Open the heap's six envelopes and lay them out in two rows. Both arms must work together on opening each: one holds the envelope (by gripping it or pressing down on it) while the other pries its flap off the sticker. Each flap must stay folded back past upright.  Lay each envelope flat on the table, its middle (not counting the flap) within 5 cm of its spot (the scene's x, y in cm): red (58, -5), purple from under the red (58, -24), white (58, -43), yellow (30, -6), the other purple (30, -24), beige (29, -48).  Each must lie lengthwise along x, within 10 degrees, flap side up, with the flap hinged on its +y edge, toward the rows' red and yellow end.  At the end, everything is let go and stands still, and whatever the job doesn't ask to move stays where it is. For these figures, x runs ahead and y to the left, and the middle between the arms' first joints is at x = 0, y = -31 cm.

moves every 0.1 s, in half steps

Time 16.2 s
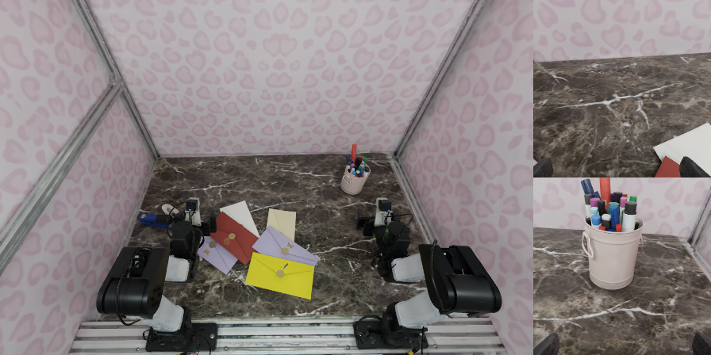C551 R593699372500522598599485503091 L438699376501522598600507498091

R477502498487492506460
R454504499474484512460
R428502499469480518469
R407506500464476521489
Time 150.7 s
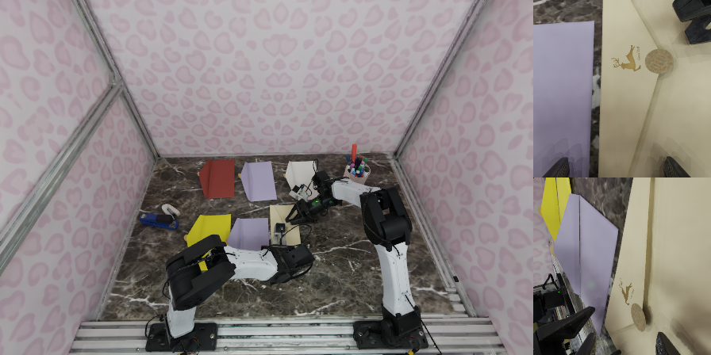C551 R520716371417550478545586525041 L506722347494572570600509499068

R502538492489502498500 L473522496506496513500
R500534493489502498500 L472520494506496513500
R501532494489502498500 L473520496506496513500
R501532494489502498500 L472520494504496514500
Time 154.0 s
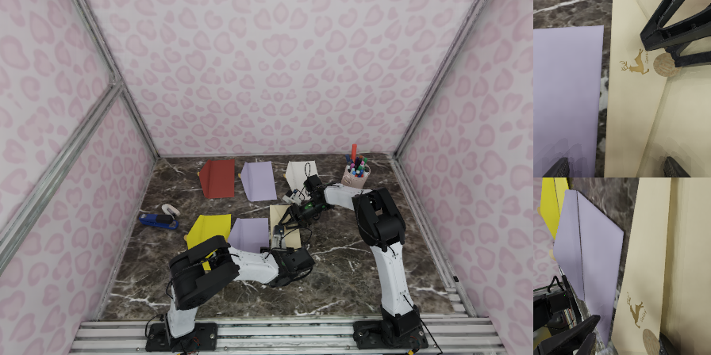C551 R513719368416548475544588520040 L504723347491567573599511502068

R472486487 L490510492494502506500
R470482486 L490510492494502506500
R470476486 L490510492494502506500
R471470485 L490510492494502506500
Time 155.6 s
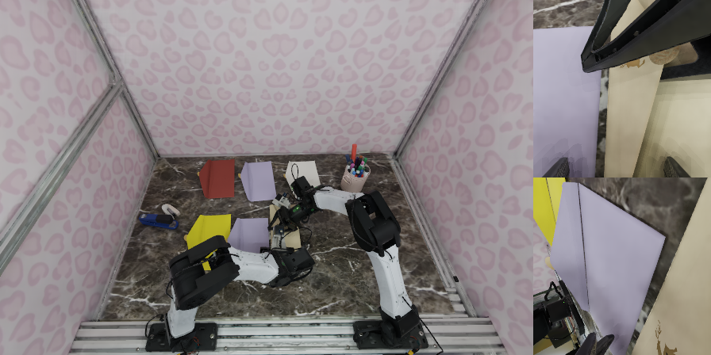C551 R504718364419553474550585517040 L504723347491567573599511502069

R492438510507500507500 L490510492494502506500
R492440510508500509500 L490510492494502506500
R491446513509500511500 L490510492494502506500
R492460510508500509500 L490510492494502506500
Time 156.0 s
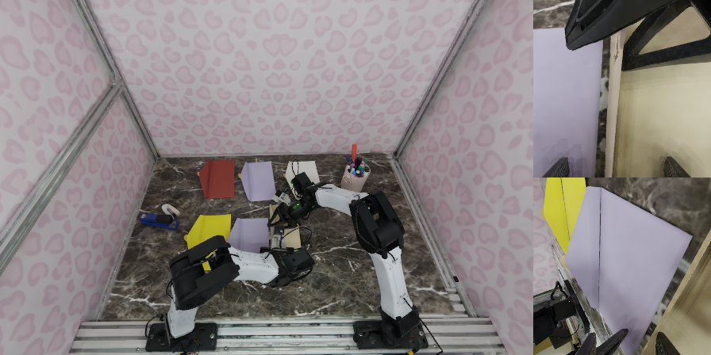C551 R503712365418552476549585520040 L504723347491567573599511502069

R495482503502498506500 L490510492494502506500
L490510492494502506500
R499504498 L490510492494502506500
R501508497 L490510492494502506500
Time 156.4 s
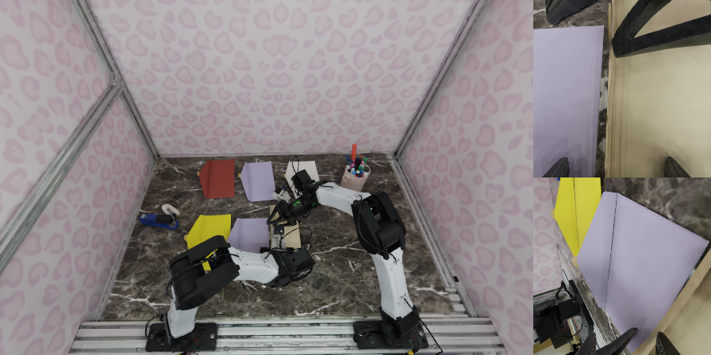C551 R503710365417551476547586521040 L504723347491567573599511502069

R501510497 L490510492494502506500
R502510499 L490510492494502506500
R502512499 L490510492494502506500
R503512501 L490510492494502506500
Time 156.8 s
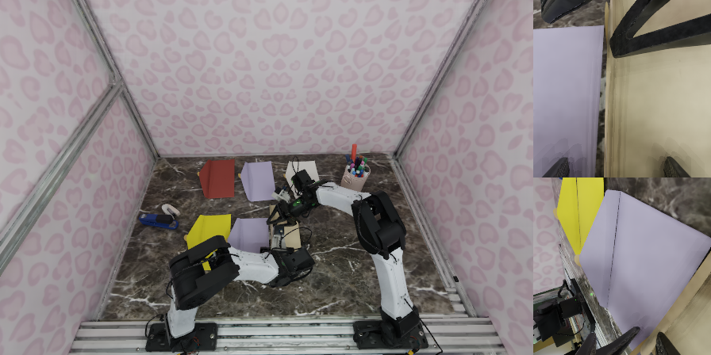C551 R503709365417550476546586521040 L504723347491567573599511502069

R503512501 L490510492494502506500
R503512501 L490510492494502506500
R503508501 L490510492494502506500
R501504502 L490510492494502506500
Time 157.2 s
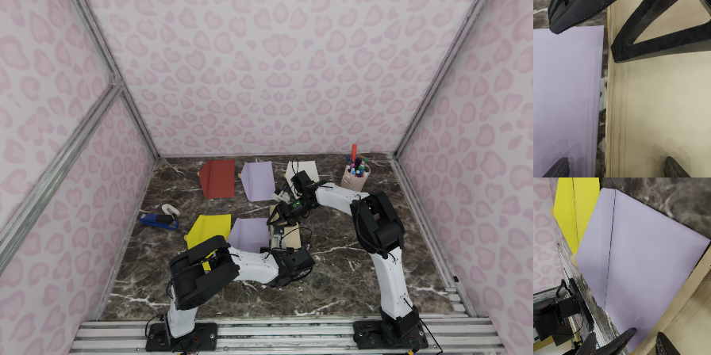C551 R503711365417550475546586520040 L504723347491567573599511502069

L490510492494502506500
L490510492494502506500
L490510492494502506500
R524488504 L490492492494502506500
R548474507 L490474492494502506500
R573472498 L490470492494502506500
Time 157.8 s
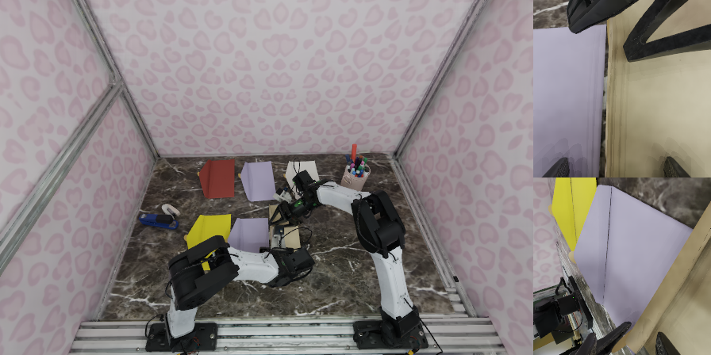C551 R506711365418551474547586520040 L503723346489568572599514502069

R589468490 L494468494
R579466478 L504468500
R571450462 L510472520501500494493
R565436453505496504500 L512476537503500491493
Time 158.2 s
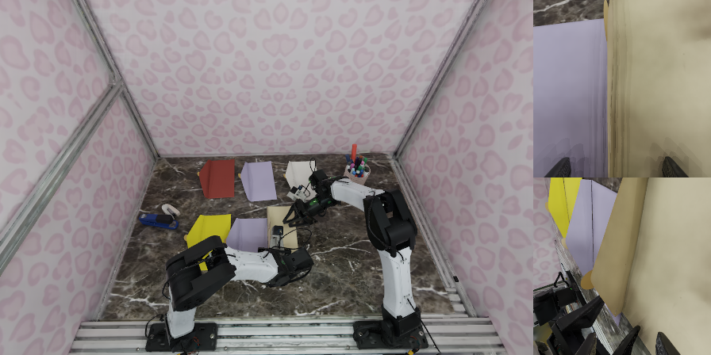C551 R518709365418551476548586519040 L501722345487570570598519500064

R555436453505496504500 L514476543505500490500
R553424454 L514480555507500488482
R550418456 L517484563507500486482
R543424456 L519484564509498485490
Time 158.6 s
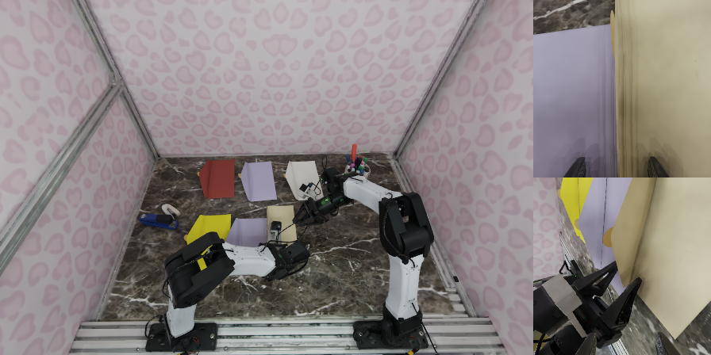C551 R526699361417551476547586522040 L499723349485572568598521499045

R528444463 L526482552510498479460
R515466469 L529482541513496475460
R508480476 L529478534513496475476
R507484481 L531472530514496477500
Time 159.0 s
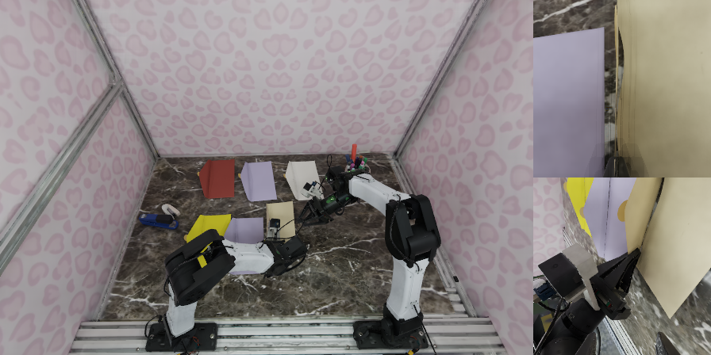C551 R528696358417551475546586522040 L498724351486572568598521498001

R506484484 L531472530514496477500
R505484485 L531472530514496477500
R504484488 L531472530513496475500
R503486491 L530474528514496477499
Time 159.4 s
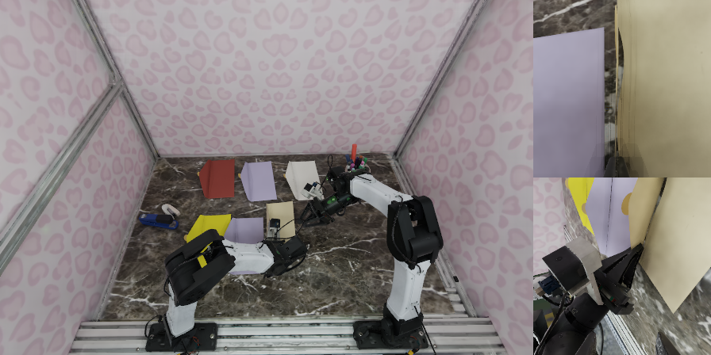C551 R528694357417550475546586521040 L498724351486572568598521498001

R502494496 L528458522513496461499
L527440516512496445499
L532424517513496442499
L545412521515496445499
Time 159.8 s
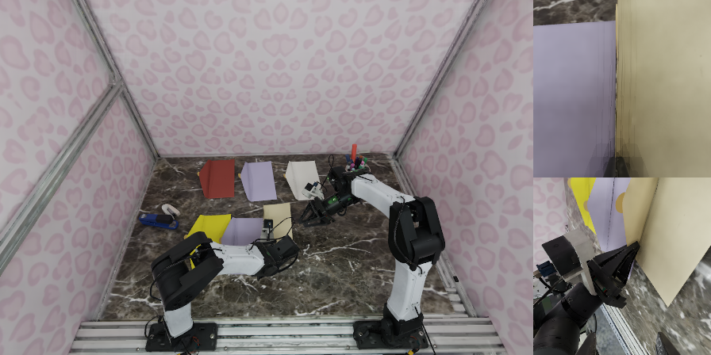C551 R529693356417550475546586521040 L495723349492575565599511499001

L562406529517496449499
L562404534522494453499
L557402537523494454499
L555400541524492456499
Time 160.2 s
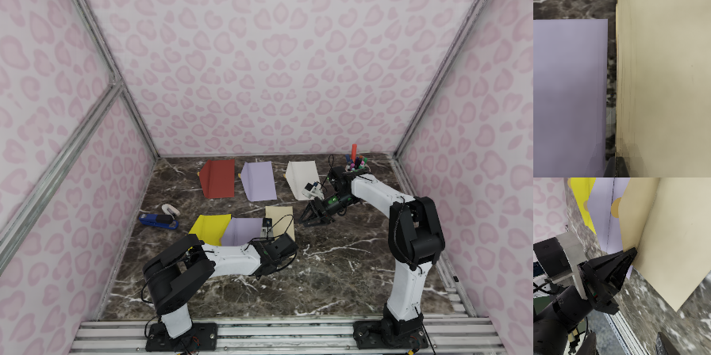C551 R529693356417550475546586521040 L497721348498578563600504498001

L555398541525492458499
L553398542525492458499
L556396543527492457499
L557396544528492458499
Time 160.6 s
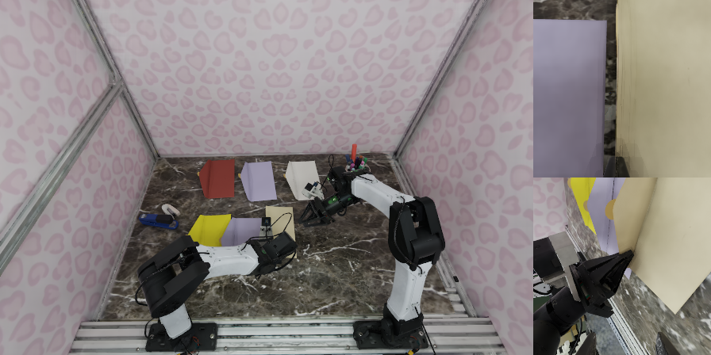C551 R529693356417550475546586521040 L497719347500578562600501498001

L555400545529492460499
L554404546527492461499
L554404546528492463499
L554404546528492463499
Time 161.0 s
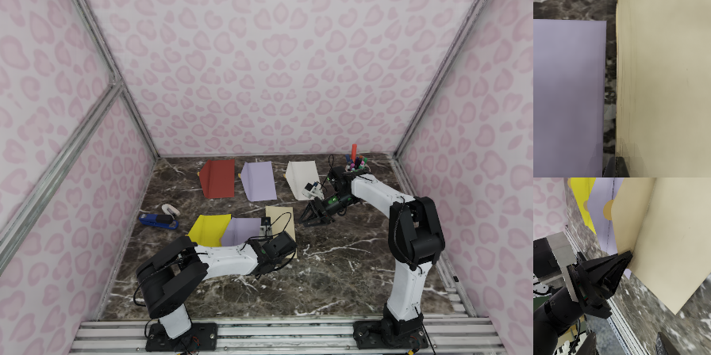C551 R529693356417550475546586521040 L497718347501578562600499499001

L555404548528492463499
L550412544528494465499
L538436537523494473499
L522466524515496483499
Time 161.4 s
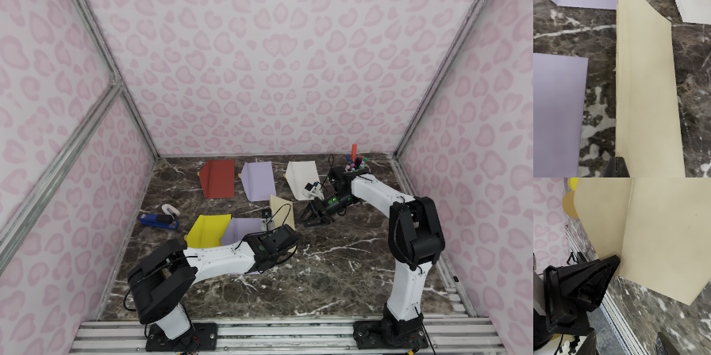C551 R529693356417550475546586521040 L502709351509572569599487500001

L513486516509498492499
L508494509504498495499
L503498505
L502500503
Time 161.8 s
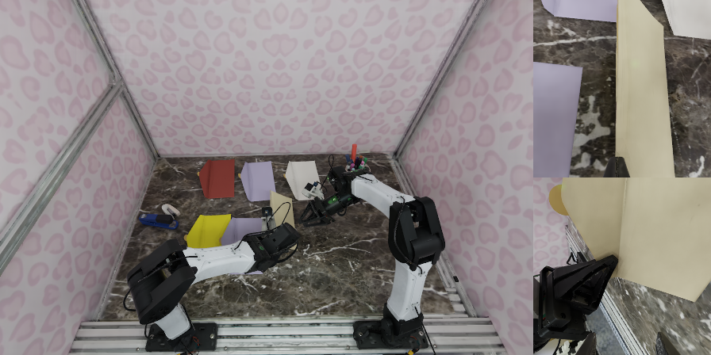C551 R529693356417550475546586522040 L504707353511569571599483501001

hold
L502504499
L501506497
L501506497
L498508497
L499506498
L498508497
L498508497
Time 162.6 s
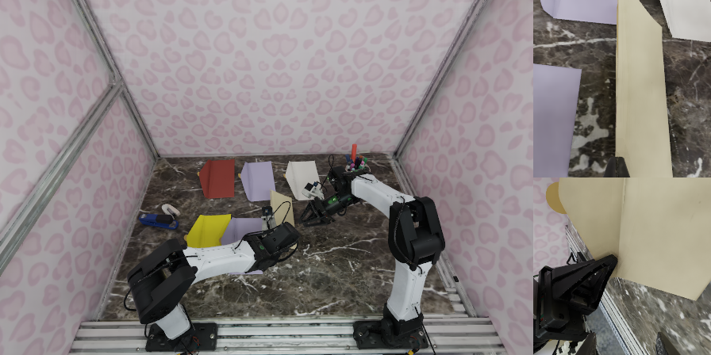C551 R529693357417550475546586522040 L504706354511569572598483502001

L498506497
L499504498
L499504498
L499502498
L499502498
hold
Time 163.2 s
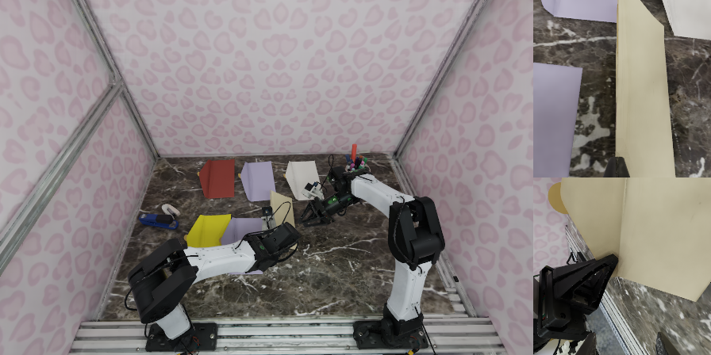C551 R529693357417550475546586521040 L504707354511569571599483502001

hold
hold
R517490501510506489540 L526514485494504490499
R533482500519512478540 L552526474486508478499
R534478502519512478532 L552526474488508477499
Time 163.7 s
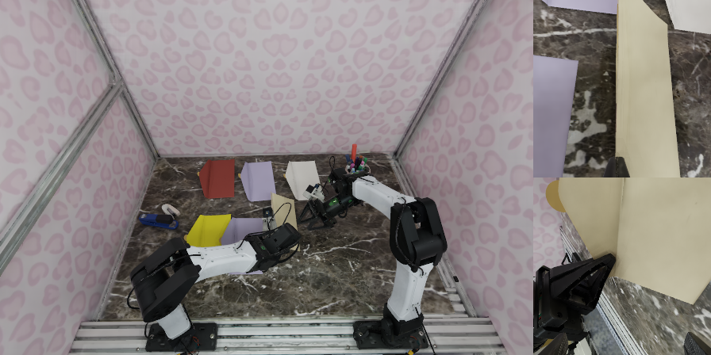C551 R531695355419554477550584521082 L506709352513572569598481502001

R545458507528514477512 L571518466492508472499
R554454510530514476506 L581510460497506469499
R565460505529516472500 L593510452498506468499
R572458504528516470500 L596510453499504465499
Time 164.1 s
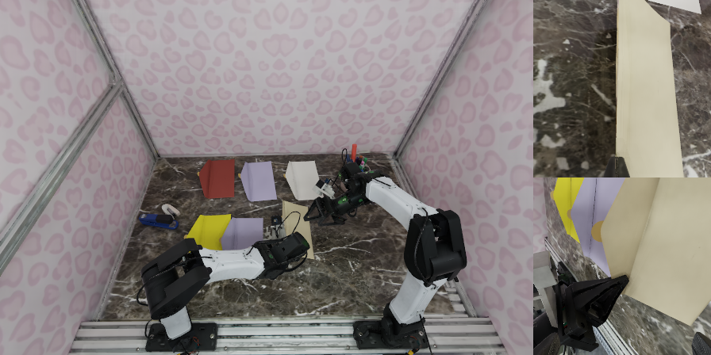C551 R538689356423563490559576528090 L516713346523572566595470499001

R572460501527516468500 L595506455499502465499
R574462500526516467500 L597500459499500462499
R556474498519512474500 L574492474502500470499
R557476496519510474500 L574490474502500470499
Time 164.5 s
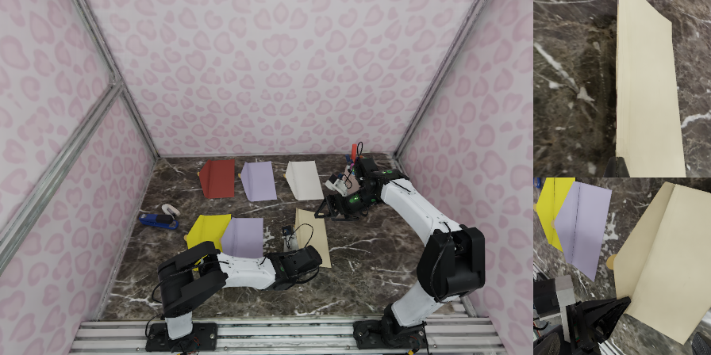C551 R546683356431572502569565531090 L528716339533569564591459497001

R562476496520512473500 L577492472501500468499
R573470496524514470500 L592498462502500466499
R557470496523510476500 L571496471502500473499
R564468497526510474500 L539516487502498466499
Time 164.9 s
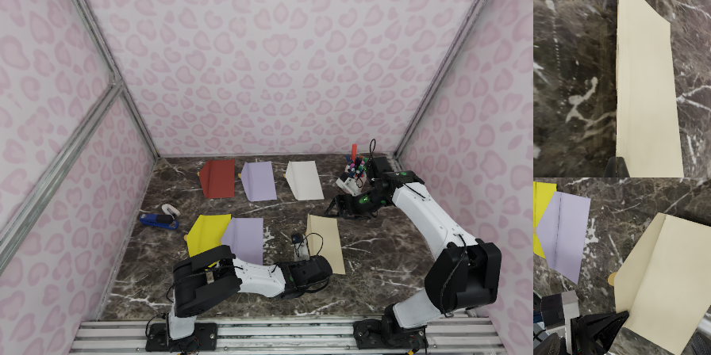C551 R554680356439578512577556532090 L538718334542565563586449496001

R577472498527512468500 L513534501502496458499
R574474497525512469500 L501542502501498461499
R583472499531512466500 L501530502502500473499
R589478498532512465500 L515494505502500477499
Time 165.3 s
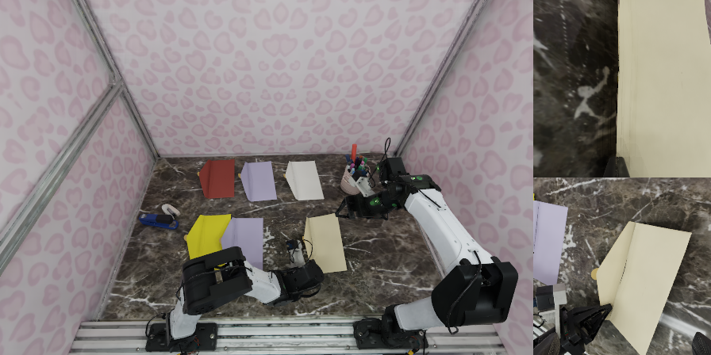C551 R564678354449583523585543532090 L538724334549559564579438497001

R580484499527512468500 L513488501500500486499
R585490502531512466500 L507494500501500490517
R588498508536512463500 L503498498500502493517
R579500508533512467500 L502500499498502494512
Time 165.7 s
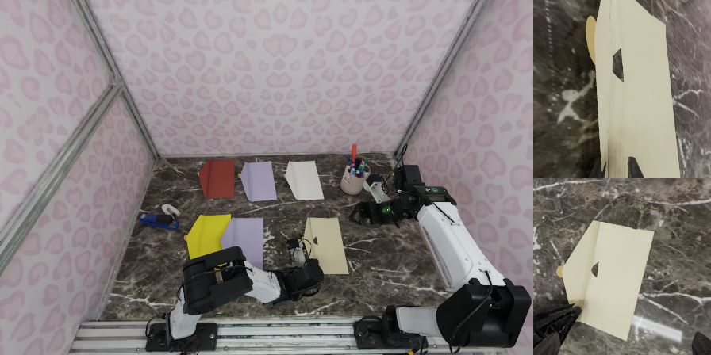C551 R575680352462586534591529529090 L540722334551556565575435497017

R554490513527508475500 L484488489
R528478522522502483500 L470478483
R517480520517502486500 L465462479
R516482514514502489500 L475458483
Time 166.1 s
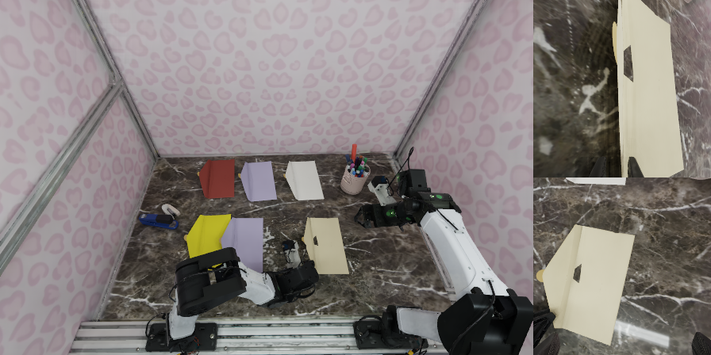C551 R579680353467586539593523529090 L536722333551557564576435498017

R515482512512502490500 L486456490
R511482510512502492500 L488464493
R510484508510502494500 L488468493
R506486506508502495500 L488468493
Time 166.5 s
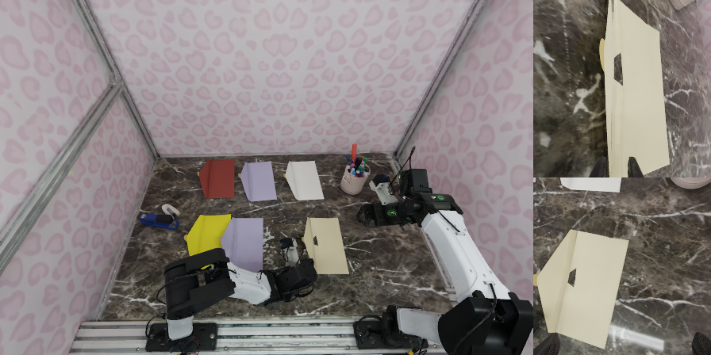C551 R580679353470585542594519529090 L535717332552556564575433498017

R505492504 L491468494
L491470494
L494468494
L494468494
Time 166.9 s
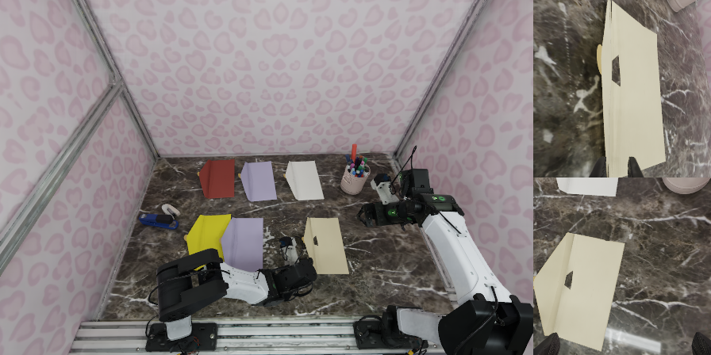C551 R581678354471585544594517529090 L533714332552557564575434498017

L497472495
L500474496
L502478496
L502478496
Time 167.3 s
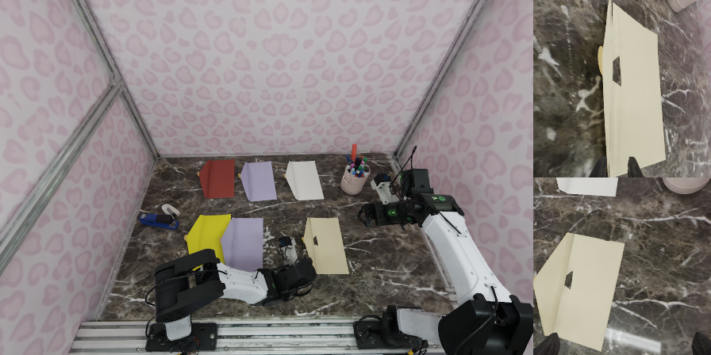C551 R581678354471585544594517529090 L533714332551557564576435498017

L504478495
L505476497
L505478497
L504484500
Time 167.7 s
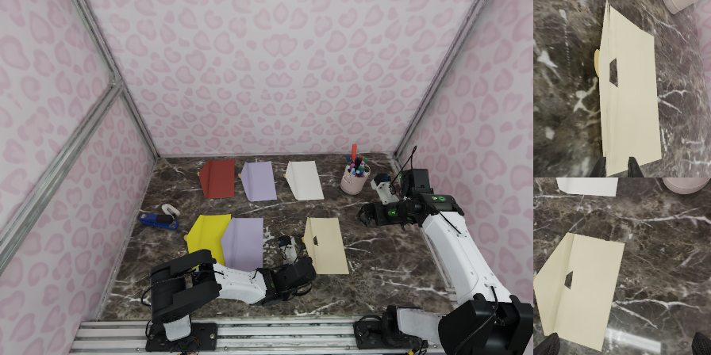C551 R581678354471585544594517529090 L532712332551557564575434498017

L504492500
L504496500
hold
hold
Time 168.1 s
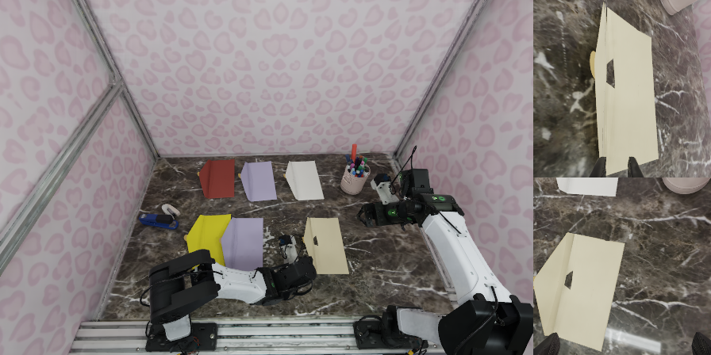C551 R581678354471585544594517529090 L533711332552557564575434498017

hold
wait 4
L478484502498502501511
L456468505494506502511
L431460507489508502506
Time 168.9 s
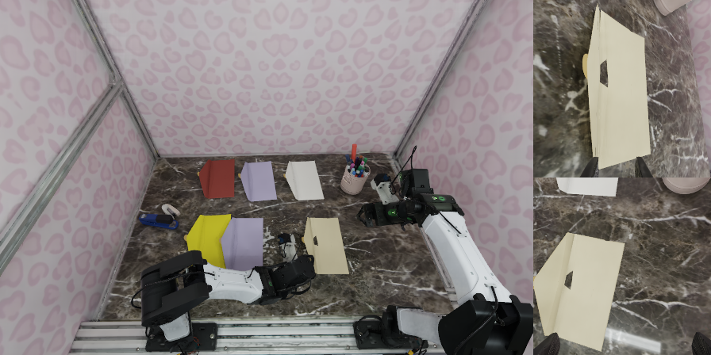C551 R581678354471585544594517529090 L531706332554555563573432497027

L410472508487508506500
L400494503486510511500
L426520493486510516500
L427526490486512516500
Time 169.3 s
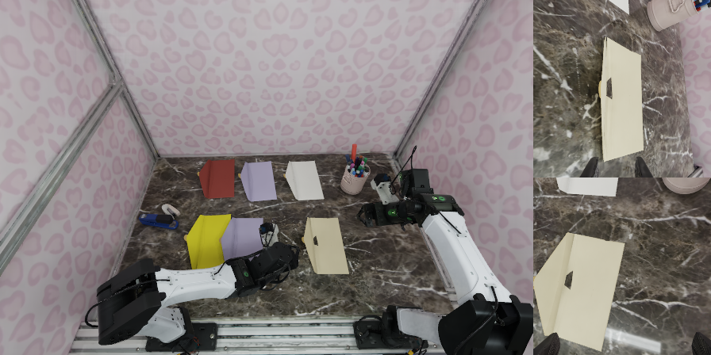C551 R581678354471585544594517529090 L520697334556556560572430498027

L421526492485512514500
L401520497484510513500
L427518494488510510500
L431522489488512510500
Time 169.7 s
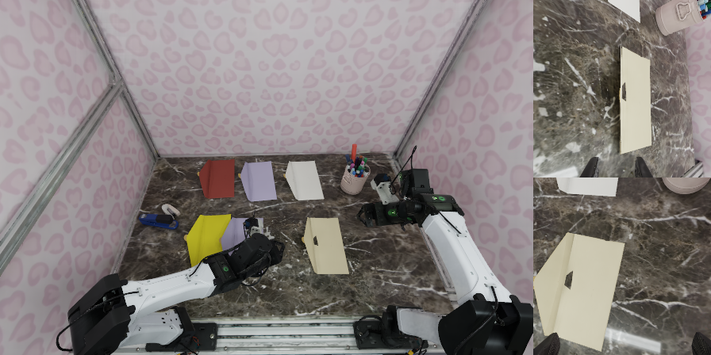C551 R581678354471585544594517529090 L508695336556558558572431499027

L425534487484514513500
L405534492484512513500
L430526488487512509500
L436530482487516509500
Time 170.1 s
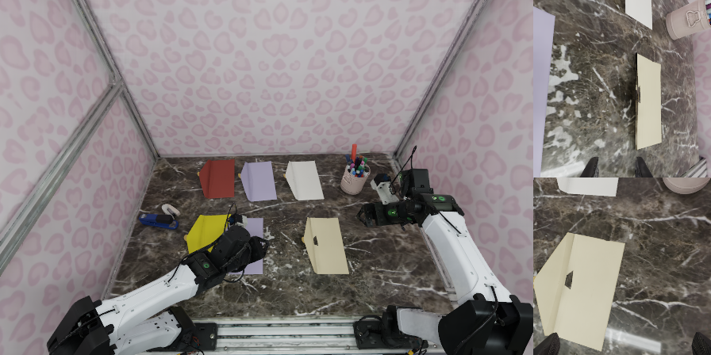C551 R581678354471585544594517529090 L496693338556561556573432501027

L430538481483518511500
L410540486482516509500
L437536483485514507500
L442540476484518505500
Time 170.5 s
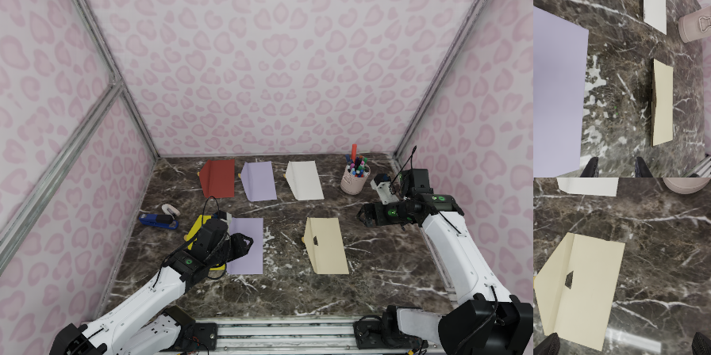C551 R581678354471585544594517529090 L483694339556564552575434502027

L439544475482522505500
L418542484482518505500
L445536478485518503500
L457536473486522500500
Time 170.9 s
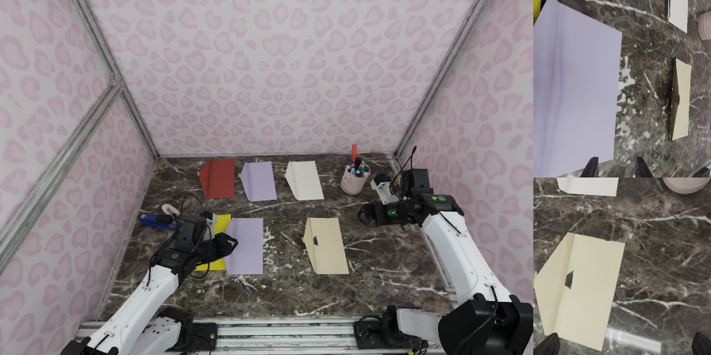C551 R581678354471585544594517529090 L471698340555569547577436504027

L454538477487524499500
L439540487486518497500
L455532486489518498500
L479528485492520495500
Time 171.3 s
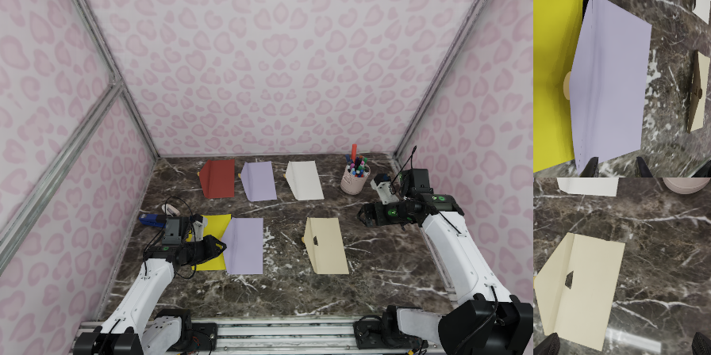C551 R581678354471585544594517529090 L461704340555573542578438507027

L492526491496520493500
L494530494496516493500
L494530494496512493500
L495524496498510494500
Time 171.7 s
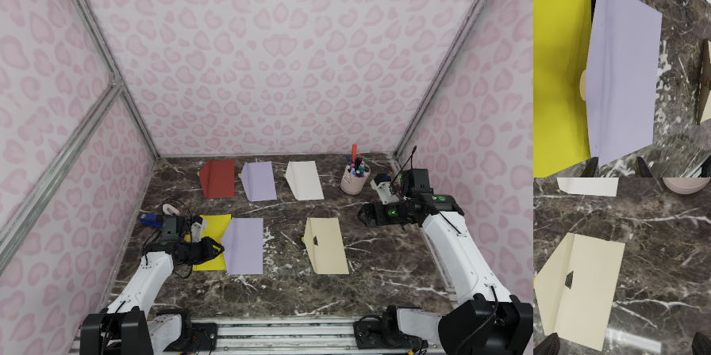C551 R581678354471585544594517529090 L459708339557574536578438503027

L496522498498508494500
L498522497497506492500
L498522494496506493500
L498522494496504493500
